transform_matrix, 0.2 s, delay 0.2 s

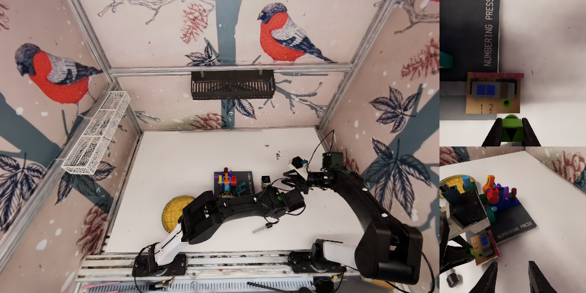R 281 -208 181, 37 77 -52, 90 -43 -1, 30. L 213 -127 87, 48 -5 -88, 1 -100 6, 20. Camera -119 63 883, 64 0 -77, -2 -100 -1
right matrix: 0.232 0.901 0.367 0.281 0.465 -0.434 0.772 -0.208 0.854 -0.009 -0.519 0.181; gripper: 0.030
left matrix: 0.878 0.011 0.478 0.213 0.037 -0.998 -0.045 -0.127 0.477 0.057 -0.877 0.087; gripper: 0.020

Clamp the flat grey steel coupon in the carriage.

right matrix: 0.232 0.901 0.367 0.281 0.465 -0.434 0.772 -0.208 0.855 -0.008 -0.519 0.182; gripper: 0.029
left matrix: 0.864 0.011 0.503 0.220 0.010 -1.000 0.003 -0.121 0.503 0.002 -0.864 0.073; gripper: 0.000
